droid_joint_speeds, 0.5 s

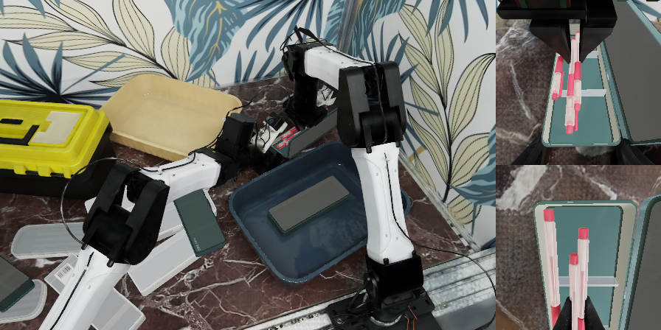R joints -3 136 115 -65 7 64, 474 -344 26, 6 -12 -99, -92 -39 0, 13. L joints -48 155 122 2 15 9, 426 -248 13, 33 -79 -52, -92 -39 1, 67. Camera -134 10 704, 61 -20 -77, -30 -95 1

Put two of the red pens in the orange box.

[0.01, 0.02, 0.39, -0.28, -0.02, -0.07, 0.93, 0.00, 0.00, 0.00, 0.00, 0.00, 0.00, 0.33]
